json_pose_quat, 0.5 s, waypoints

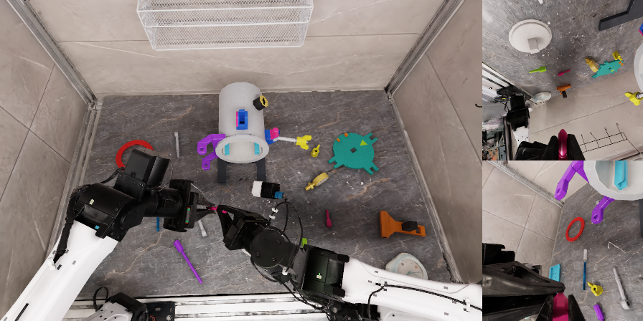R 209 60 253, 70 64 -31, 18 -58 -79, 13. L 220 96 243, 12 -68 -73, 95 -14 29, 6. Camera 33 30 838, 45 -2 -89, -4 -100 0
{"right": {"position": [0.209, 0.060, 0.253], "rotation": [0.444, -0.804, 0.101, -0.382], "gripper": 0.013}, "left": {"position": [0.220, 0.096, 0.243], "rotation": [0.327, 0.737, 0.566, -0.171], "gripper": 0.006}}

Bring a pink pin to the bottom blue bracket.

{"right": {"position": [0.210, 0.059, 0.253], "rotation": [0.446, -0.802, 0.102, -0.383], "gripper": 0.003}, "left": {"position": [0.220, 0.096, 0.244], "rotation": [0.324, 0.739, 0.566, -0.170], "gripper": 0.027}}
